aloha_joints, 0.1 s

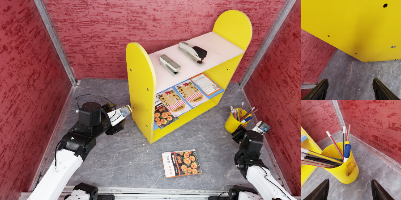R joints -10 55 14 20 16 23, 298 -413 132, 82 -45 -35, -55 -80 -25, 64. L joints -15 52 49 -25 10 47, 298 192 258, 79 -40 -47, -61 -52 -60, 67. Camera -133 64 871, 64 -1 -77, 1 -100 2
[-0.269, 0.907, 0.853, -0.435, 0.181, 0.825, 0.76, -0.176, 0.953, 0.237, 0.345, 0.287, 0.403, 0.72]

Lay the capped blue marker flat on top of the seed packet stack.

[-0.269, 0.907, 0.853, -0.435, 0.181, 0.825, 0.76, -0.484, 1.009, 0.427, 0.124, -0.264, 0.286, 0.67]
